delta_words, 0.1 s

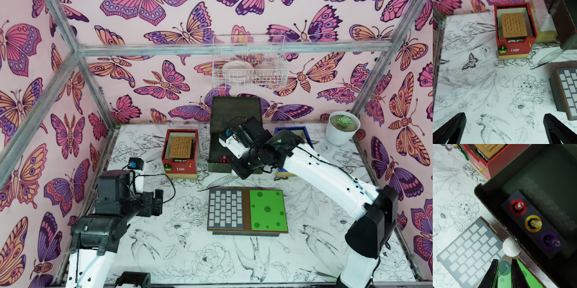R 57 673 460, -35 86 36, 70 -1 71, 15. L -214 650 354, 8 70 71, 99 1 -12, 86. Camera 906, -1 77 64, 100 1 0

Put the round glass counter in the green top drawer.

R left 13 up 25 away 42 tipaway 2 cw 2 tipleft 2 close 4 L right 0 close 1
